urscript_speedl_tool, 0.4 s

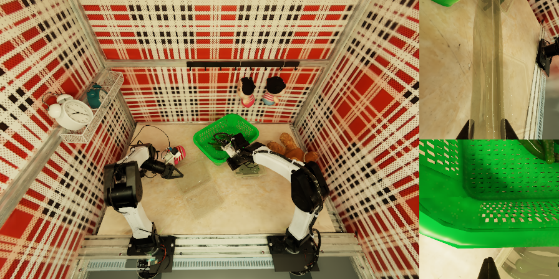R 122 790 487, -25 92 31, 78 0 62, 0. L -143 761 403, 85 53 -7, 37 -68 -63, 26. Camera 880, 0 77 64, 100 -1 0

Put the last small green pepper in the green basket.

speedl(in_tool([0.032, -0.011, 0.015, -0.02, -0.01, 0.00]), a=5) # right
rq_move(255) # right
speedl(in_tool([-0.002, -0.001, -0.002, 0.16, -0.03, 0.05]), a=5) # left
rq_move(148) # left
